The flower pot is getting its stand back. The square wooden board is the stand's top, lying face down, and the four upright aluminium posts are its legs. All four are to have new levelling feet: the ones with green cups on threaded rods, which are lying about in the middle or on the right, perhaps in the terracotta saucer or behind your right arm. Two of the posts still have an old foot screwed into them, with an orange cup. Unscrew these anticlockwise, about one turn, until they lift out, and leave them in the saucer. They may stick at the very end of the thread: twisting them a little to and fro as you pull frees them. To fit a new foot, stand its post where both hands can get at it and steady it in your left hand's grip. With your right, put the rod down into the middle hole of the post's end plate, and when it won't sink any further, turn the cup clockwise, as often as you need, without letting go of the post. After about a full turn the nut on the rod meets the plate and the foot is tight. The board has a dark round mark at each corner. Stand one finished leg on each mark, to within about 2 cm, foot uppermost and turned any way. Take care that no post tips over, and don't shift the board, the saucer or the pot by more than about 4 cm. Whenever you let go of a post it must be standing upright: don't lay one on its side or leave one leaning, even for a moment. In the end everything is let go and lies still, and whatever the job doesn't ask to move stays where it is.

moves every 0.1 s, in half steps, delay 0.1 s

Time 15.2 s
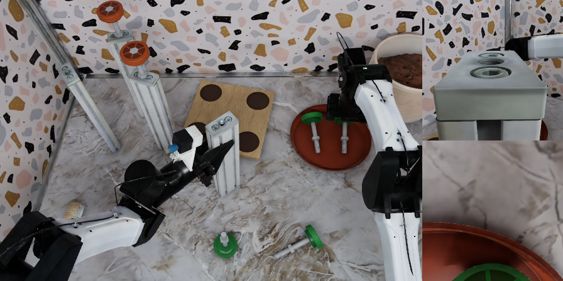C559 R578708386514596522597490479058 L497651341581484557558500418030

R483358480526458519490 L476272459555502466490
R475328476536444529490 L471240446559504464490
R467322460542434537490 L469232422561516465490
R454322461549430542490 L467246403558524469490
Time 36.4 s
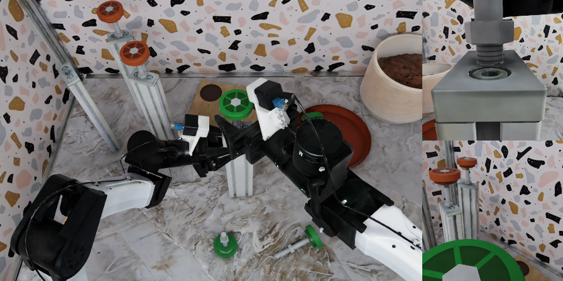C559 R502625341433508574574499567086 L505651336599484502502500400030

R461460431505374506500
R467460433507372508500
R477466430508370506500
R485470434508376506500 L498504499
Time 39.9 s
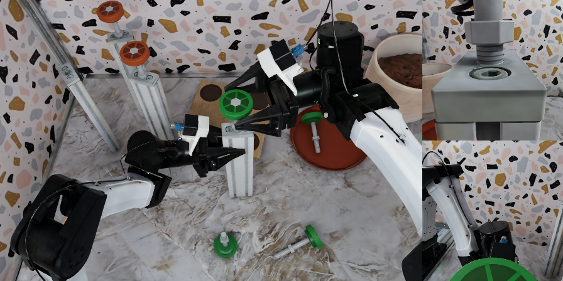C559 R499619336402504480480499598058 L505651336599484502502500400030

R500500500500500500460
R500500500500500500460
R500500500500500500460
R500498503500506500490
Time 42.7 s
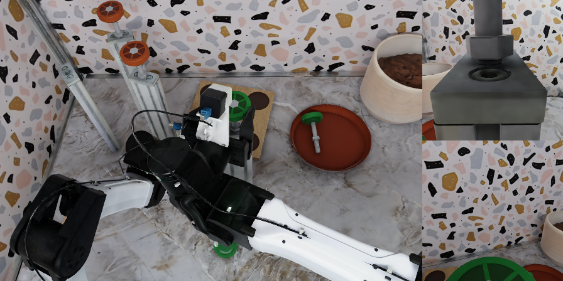C559 R501620339538505592592498462058 L504651337599484502502500400030

R511496498505512504490 L504504498
R511496498505512504490 L504504498
R511496498505512504490 L504504498
R511496498505512504490 L504504498
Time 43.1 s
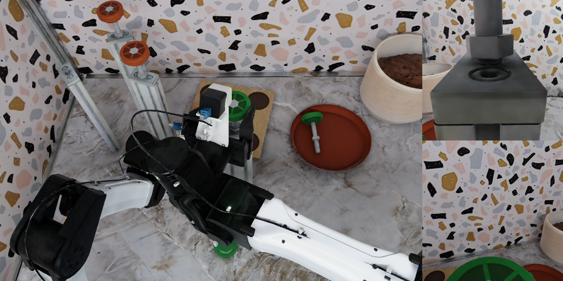C559 R501620339538505592592498462058 L504651337599484502502500400030

R511494498505510504490 L504504498
R510494500503508502490 L504504498
R510494500503506502490 L504504498
R509496502503506502490 L504504498
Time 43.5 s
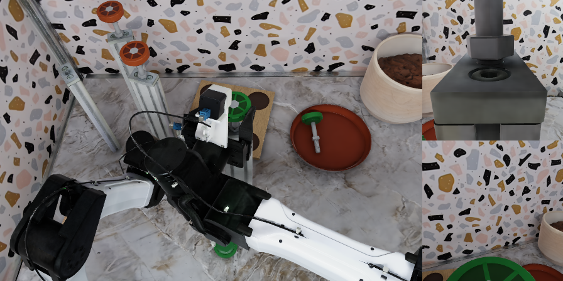C559 R501620339541504591591498459058 L504651336599484502502500400030

R509496502 L504504498
R509494502 L504504498
R507494500 L504504498
R506496502 L504504498
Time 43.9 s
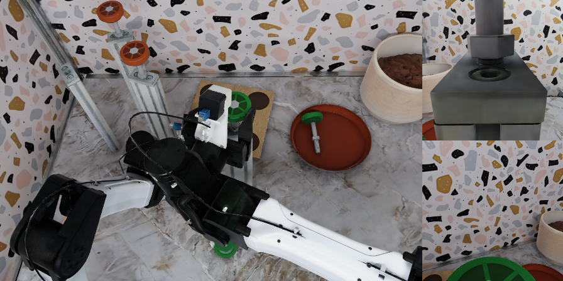C559 R501620339542503591591499458058 L504651336599484502502500400030

R506496502 L504504498
R506496502 L504504498
R506496502 L504504498
R506496502 L504504498
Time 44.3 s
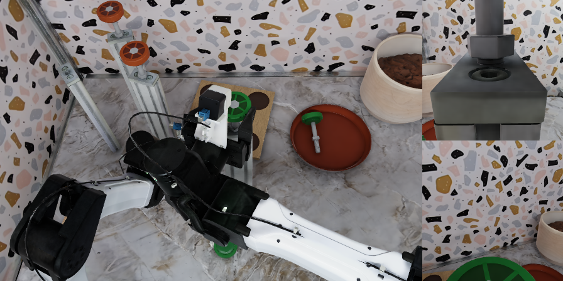C559 R501620339542503591591499458058 L504651337599484502502500400030

R506496502 L504504498
R506496502 L504504498
R506496502 L504504498
R504496501 L504504498
R504496501 L504504498
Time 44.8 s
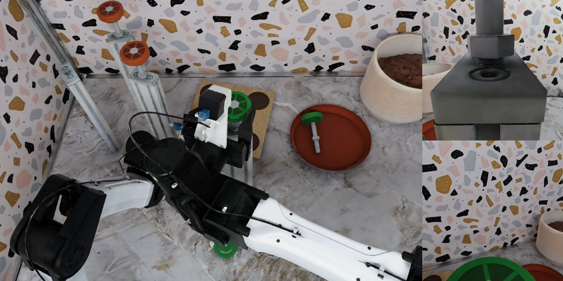C559 R501620339542503591591499458058 L504651337599484502502500400030

R504496501 L504504498
R504496501 L504504498
R504496501 L504504498
R504496501 L504504498
R504498501 L502504497
R503498500 L502504497
R503498500 L502504497
R503498500 L502504497
R503498500 L502504497
L502504497
L502504497
L502504497
L502504497
R501498498499500502531 L502504497
R501498498499500502531 L502504497
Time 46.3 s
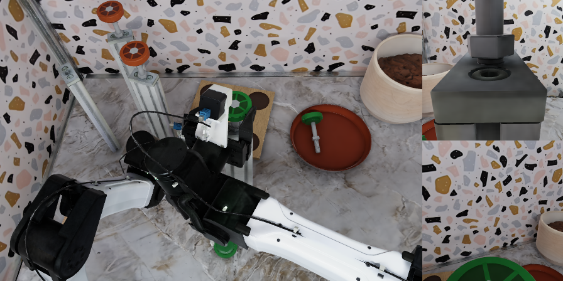C559 R502620339543503590590500457060 L504651337599484503503499400030

R501498498498498499527 L502504497
R474504491495488494500 L502504497
R461510486493484490500 L502504497
R466510489492484491500 L501504498
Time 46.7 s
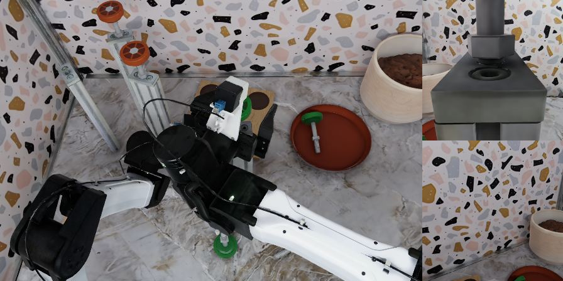C559 R506618340548503588588504452087 L504651337599484502502500400030

R472514497493488492500 L501504498
R479510504495484494500 L502504497
R484504508498480499500 L501504498
R481496508500462500500 L501504498
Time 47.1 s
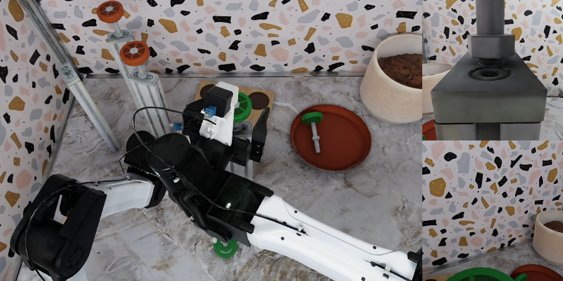C559 R503620339542504591591499458087 L504651337599484502502500400030

R479484512505446504500 L501504498
R467478508506414505500 L502504497
R450476503506388505500 L502504497
R450486497505376504500 L502504497
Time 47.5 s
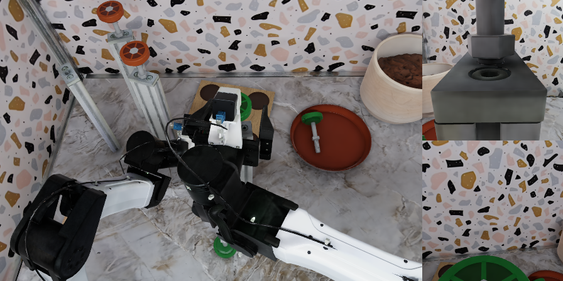C559 R502620339511506599599498489087 L504651337599484502502500400030

R443492490503370502500 L502504497
R440502480503372500500 L502504497
R437508471502374497500 L502504497
R439508462502374497500 L502504497
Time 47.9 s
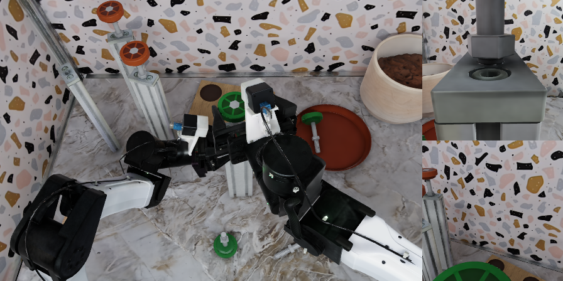C559 R502619340458506590591500542087 L504651337599484502502500400030

R446506455504376498500 L501504498
R456506449504374498500 L502504497
R463506445504374498500 L501504498
R468504449504370501500 L501504498
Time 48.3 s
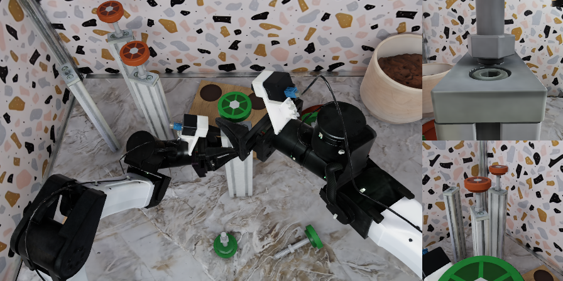C559 R501619338418506557557501582087 L504651337599484502502500400030

R478502449504368501500 L502504497
R490504450503374502500 L502504497
R500506453500382503500 L502504497
R504514465498412503500 L501504498
